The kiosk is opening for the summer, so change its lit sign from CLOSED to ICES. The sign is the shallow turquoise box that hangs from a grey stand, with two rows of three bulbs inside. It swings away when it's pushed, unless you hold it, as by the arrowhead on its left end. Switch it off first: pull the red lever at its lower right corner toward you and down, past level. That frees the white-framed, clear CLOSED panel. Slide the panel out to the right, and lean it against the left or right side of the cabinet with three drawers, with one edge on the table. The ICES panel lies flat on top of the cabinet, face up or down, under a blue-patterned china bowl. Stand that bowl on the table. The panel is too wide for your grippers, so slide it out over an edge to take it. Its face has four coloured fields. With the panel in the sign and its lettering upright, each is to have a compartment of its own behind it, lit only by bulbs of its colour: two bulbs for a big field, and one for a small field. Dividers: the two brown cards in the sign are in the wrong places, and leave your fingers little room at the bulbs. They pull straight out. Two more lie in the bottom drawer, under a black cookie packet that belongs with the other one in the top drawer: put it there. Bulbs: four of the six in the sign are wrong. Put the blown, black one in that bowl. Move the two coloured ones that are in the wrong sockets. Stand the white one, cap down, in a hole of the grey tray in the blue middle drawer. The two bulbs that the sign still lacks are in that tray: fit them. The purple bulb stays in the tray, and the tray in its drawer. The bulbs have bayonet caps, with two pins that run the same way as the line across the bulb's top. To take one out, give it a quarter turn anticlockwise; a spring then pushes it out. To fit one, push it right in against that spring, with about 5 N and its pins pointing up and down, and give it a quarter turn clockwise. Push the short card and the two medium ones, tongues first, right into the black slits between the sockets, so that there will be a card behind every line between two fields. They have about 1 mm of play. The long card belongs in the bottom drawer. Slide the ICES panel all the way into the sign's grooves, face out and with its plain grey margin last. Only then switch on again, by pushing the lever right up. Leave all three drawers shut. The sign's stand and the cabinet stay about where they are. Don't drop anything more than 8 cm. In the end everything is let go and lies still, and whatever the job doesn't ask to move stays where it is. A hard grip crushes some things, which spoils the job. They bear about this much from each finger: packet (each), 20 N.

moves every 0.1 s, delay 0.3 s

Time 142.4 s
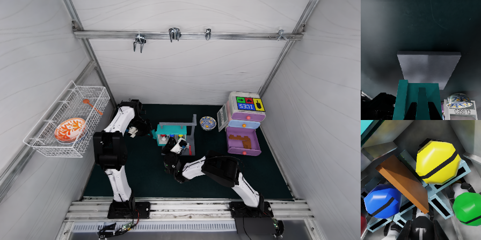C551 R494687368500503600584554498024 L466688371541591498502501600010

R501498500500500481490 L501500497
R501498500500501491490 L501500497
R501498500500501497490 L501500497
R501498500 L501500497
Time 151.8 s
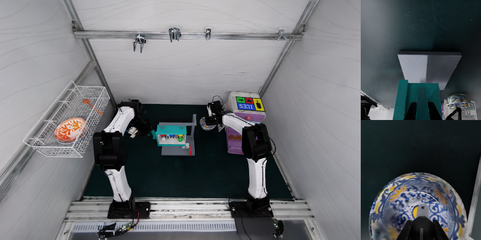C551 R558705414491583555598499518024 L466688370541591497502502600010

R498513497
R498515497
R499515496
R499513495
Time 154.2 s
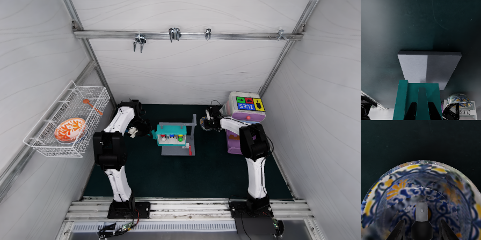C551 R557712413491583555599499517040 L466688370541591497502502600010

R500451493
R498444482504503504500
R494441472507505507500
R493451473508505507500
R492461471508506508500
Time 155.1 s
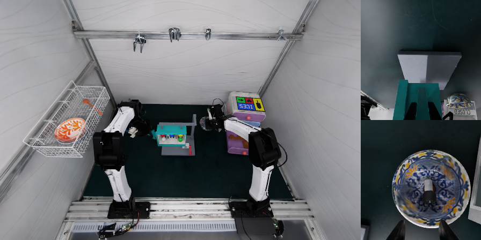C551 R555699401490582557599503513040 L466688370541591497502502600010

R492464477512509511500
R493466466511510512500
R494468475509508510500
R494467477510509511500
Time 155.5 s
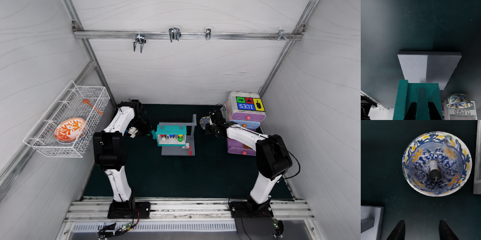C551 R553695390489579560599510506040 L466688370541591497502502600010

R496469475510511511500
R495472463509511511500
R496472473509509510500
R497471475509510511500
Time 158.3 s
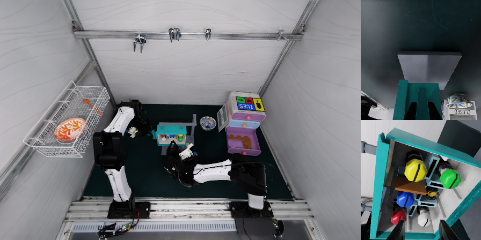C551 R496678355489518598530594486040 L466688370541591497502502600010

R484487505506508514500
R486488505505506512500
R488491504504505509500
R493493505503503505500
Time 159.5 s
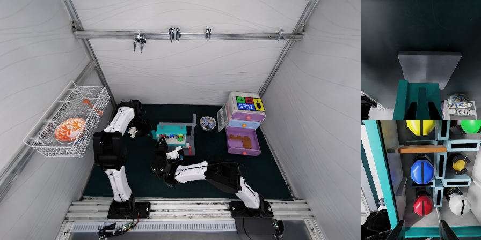C551 R483674359500503600498600497040 L466688370541591497502502600010

R497498505
R497498505
R498498504
R499499503
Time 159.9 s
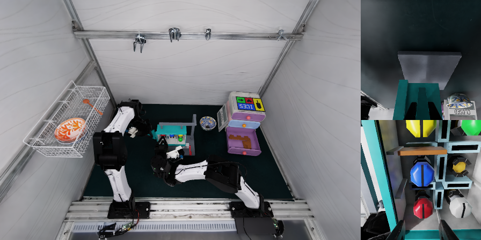C551 R483674359501503600498600497040 L466688370541591497502502600010

hold
hold
hold
hold
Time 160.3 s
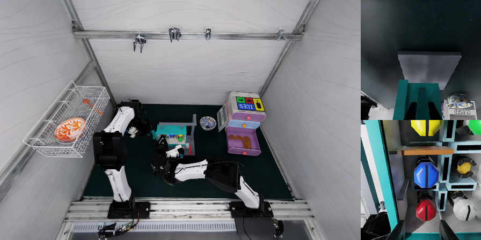C551 R483673361501502600499600498040 L466688370541591497502502600010

hold
hold
R499501504
R499502509
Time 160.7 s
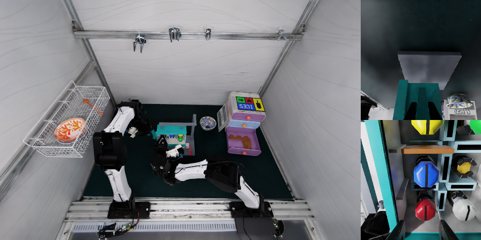C551 R483674361501503600500600497040 L466688370541591497502502600010

R499503513
R499504513
R499503510
R498501507
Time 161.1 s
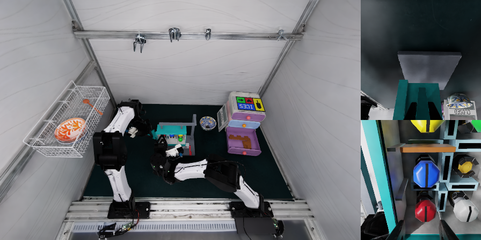C551 R482674362501503600500600497040 L466688370541591497502502600010

R498500506
R499500505
R499500506
R500501507
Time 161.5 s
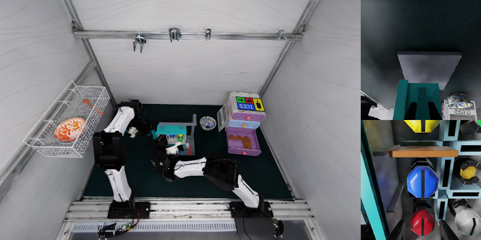C551 R482674366501503600500600497040 L466688370541591497502502600010

R499500506
R500500504
R500499502
hold
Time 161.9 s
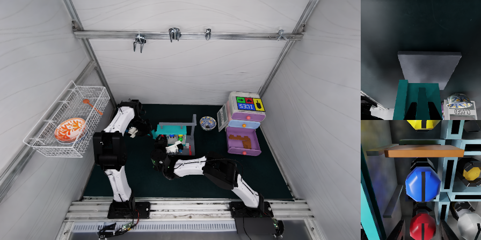C551 R482675368501503600500600497040 L466688370541591497502502600010

hold
R500499500500499501491
R500499500500499501491
R500499500500499501482
R501499500500500501482
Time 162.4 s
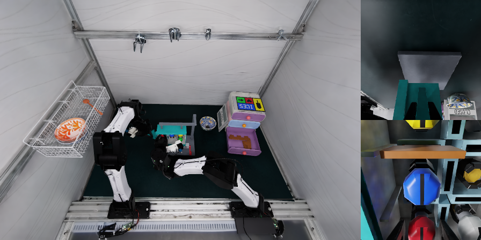C551 R482675368501503600501600497038 L466688370541591497502502600010

R501499500500500501483
R501499500500500501484
R501499500500500501491
R501499500500500501491
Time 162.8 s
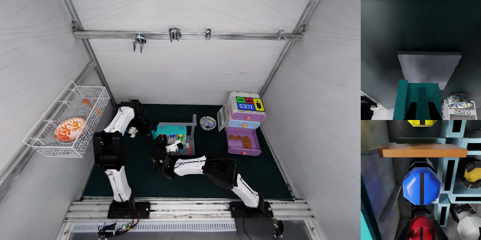C551 R482675368500503600501600497024 L466688370541591497502502600010

R501499500500500477491
R501499500501499453490
R501499500501499433490
R501499500501498422490
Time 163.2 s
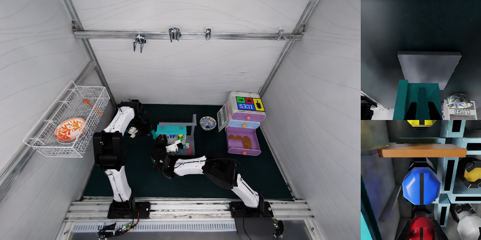C551 R482675368500503600502600497024 L466688370541591497502502600010

R501499500501498417490
R500498499501498415490
R500498499502498413490
R500498499502498413490
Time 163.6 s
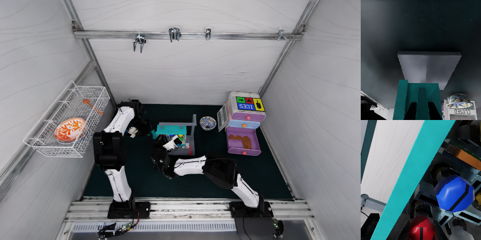C551 R482675369500503600555583497024 L466688370541591497502502600010

R500498499501499436490 L501500498
R500497499501499461490 L501500497
R499497499501499480490 L501500497
R499497499500499490490 L501500497
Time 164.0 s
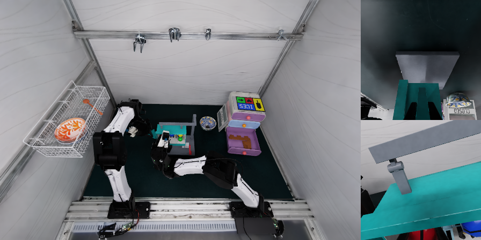C551 R481675369501503600598519499024 L465688371541591499502500600010

R499497499500499495490 L501500497
R499497499 L500500497
R499497499 L500500497
R500497499 L500500497
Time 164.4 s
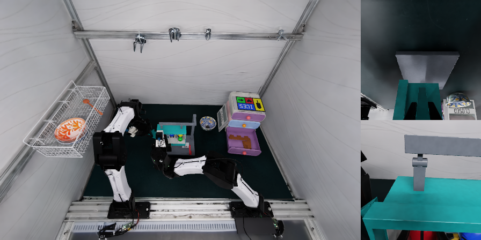C551 R481676369501503600600494499024 L465688371541591499502500600010

R499497499 L500500497
R499497499 L500500497
R499497499 L500500497
R500497499 L500500497
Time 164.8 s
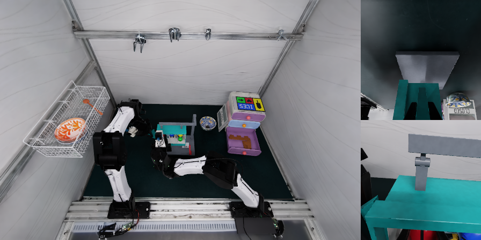C551 R481676369501503600600492499024 L465688371541591499502500600010

R500497499 L500500497
R500497499 L500500497
R500497500 L500500498
R499498500
R499498500
R499497500
R499498495501500503490
R499498491501500504490
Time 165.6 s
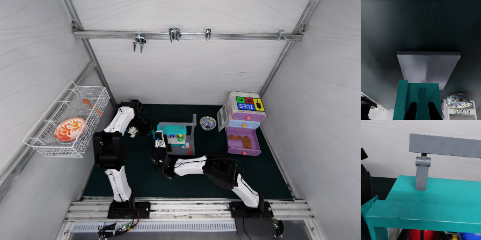C551 R481676368501503600600491499024 L466688370541591498502501600010

R500498487501500505490
R501498485501500505490
R501497476501501504490 L500500503
R501497468501501504490 L500500504
R501497463500502503490 L500500505503501500490
R502497460501502503490 L500500505503501500490
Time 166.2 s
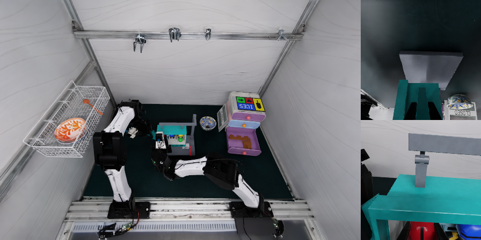C551 R482676365499503600600493501024 L466688369541591496501504600010

R506496474501504503490 L500500505503501500490
R510497488501506502490 L500500505503501500490
R517504497501508503490 L500500505503501500490
R523512499500508504490 L500500505503501500490
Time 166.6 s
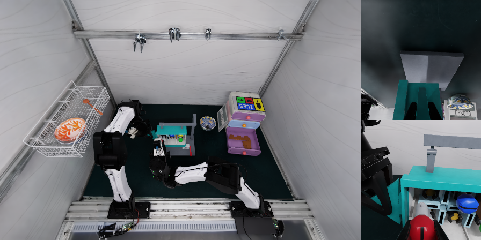C551 R479676355494503600600494506024 L466688369541591496501505600010

R531522499500509504490 L500500505503501500490
R534525499500509505490 L500500504
R527515500501509506490 L500500504
R526512502502509507490 L500500503
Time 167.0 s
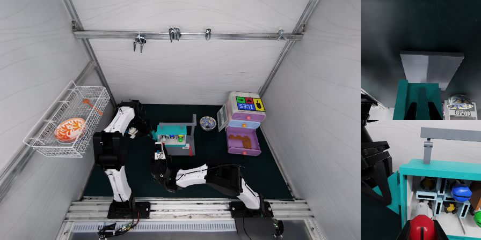C551 R482680352495504600600493505024 L466688369541591496501504600010

R524510503502509508490
R524513503502508506490
R520511508501508504490
R516507512501507504490
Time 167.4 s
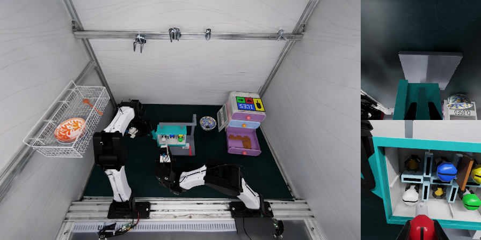C551 R487685352497505600600495503024 L466688370541591497501503600010

R513507514501507503490
R511507513501506502490
R507508511501504501490
R505509509500504500490
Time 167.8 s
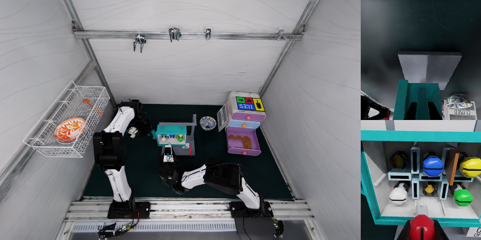C551 R491687354500504600600498500024 L466688370541591497501502600010

R504510510500503499490
R504511510500504498490
R503511510500504498490
R503511507500504498490
